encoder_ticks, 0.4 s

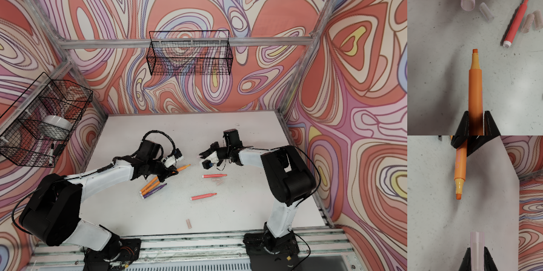R joints 20 106 54 7 -47 -96, 363 -48 85, 23 85 -48, 57 28 77, 14. L joints -27 89 48 -17 23 29, 295 80 69, 26 -57 -78, -88 -46 5, 14. Camera -86 -45 792, 63 -2 -78, -4 -100 -1
2273,3251,2666,2132,1517,951,14,1744,3065,2599,1855,2304,2372,14

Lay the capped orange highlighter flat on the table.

2283,3255,2653,2158,1505,944,0,1744,3043,2602,1862,2304,2372,0
